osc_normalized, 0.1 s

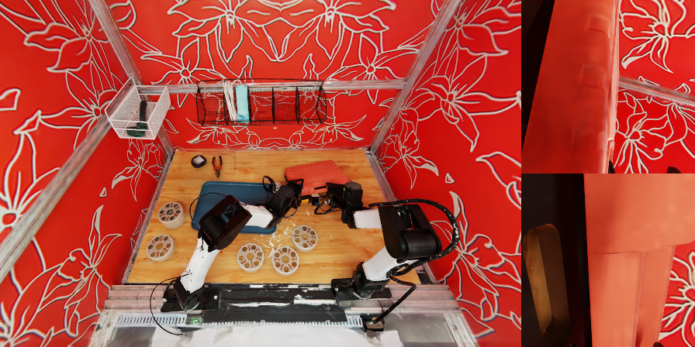R 397 -275 77, 88 16 -45, 44 9 89, 43. L 397 -145 97, 75 -62 -25, 30 -2 95, 69. Camera -143 45 865, 64 -2 -77, -5 -100 -2

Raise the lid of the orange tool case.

[0.002, 0.001, 0.003, 0.000, 0.000, 0.000, 0.03, 0.000, 0.000, 0.000, 0.000, 0.000, 0.000, -0.54]
